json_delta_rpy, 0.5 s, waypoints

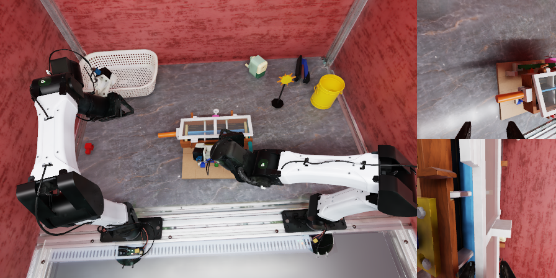R 242 -19 184, 87 19 -45, 45 2 89, 20. L 309 285 244, 37 -44 -82, -13 -89 43, 32. Camera -133 34 831, 49 0 -87, -5 -100 -2

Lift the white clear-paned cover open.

{"right": {"position": {"x": 3.2, "y": 1.7, "z": 6.8}, "rotation": {"roll": -0.4, "pitch": 1.0, "yaw": 0.4}}, "left": {"position": {"x": -0.3, "y": -0.1, "z": -0.2}, "grip": 0.38}}
